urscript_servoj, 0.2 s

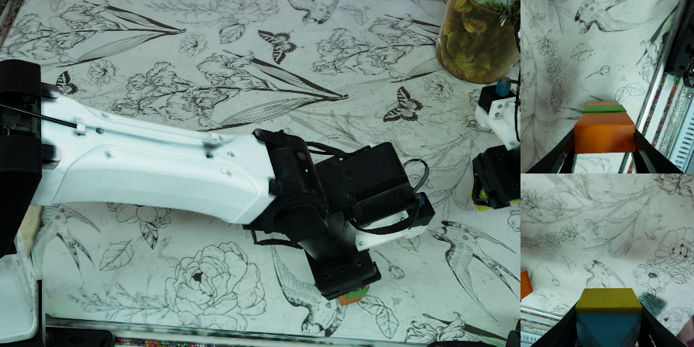R joints 4 69 50 -61 -2 -14, 221 -284 114, 19 6 -98, 31 -95 0, 59. L joints -73 103 71 -36 -1 -2, 122 -89 83, 12 -37 -92, -95 -32 0, 59. Camera -158 12 701, 55 3 -83, 6 -100 1
servoj([0.0620, 1.2019, 0.8801, -1.0560, -0.0398, -0.2516]) # right
rq_move(97) # right
servoj([-1.2815, 1.8012, 1.2443, -0.6221, -0.0120, -0.0296]) # left
rq_move(97) # left

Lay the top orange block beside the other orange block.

rq_move(205) # right
servoj([-1.2839, 1.6384, 1.1493, -0.6848, -0.0142, -0.0318]) # left
rq_move(205) # left
